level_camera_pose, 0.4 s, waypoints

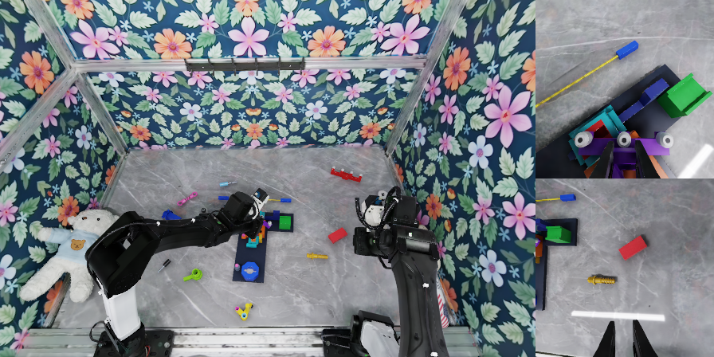R 238 704 338, -18 88 45, 98 20 0, 16. L -42 824 481, 46 70 54, 76 0 -65, 19. Camera 883, -1 78 62, 100 1 0
R559676334482588545598520500016 L490706370546570554576500435019

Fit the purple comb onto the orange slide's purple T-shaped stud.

R559676334482588545598520500015 L487706371522571567595501467007
